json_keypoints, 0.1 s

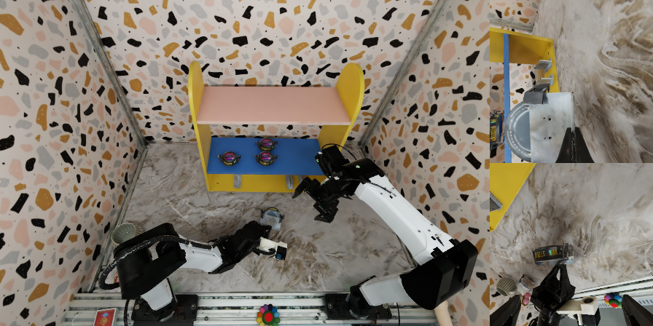R 253 -145 215, 11 35 -93, -63 -70 -34, 94. L 233 -33 92, 62 -64 -46, -50 13 -86, 2. Camera -116 65 880, 64 -1 -77, -1 -100 1
{"right": {"points": [239.8, -187.3, 326.8, 289.0, -105.0, 234.8, 217.5, -184.8, 195.9]}, "left": {"points": [158.6, 44.0, 146.8, 227.3, -31.1, 82.3, 238.3, -34.1, 101.3]}}

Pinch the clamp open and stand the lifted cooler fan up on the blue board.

{"right": {"points": [239.4, -159.7, 328.9, 279.6, -76.0, 233.6, 203.7, -155.8, 200.8]}, "left": {"points": [161.0, 50.8, 156.9, 229.0, -40.2, 117.1, 233.8, -42.9, 136.3]}}
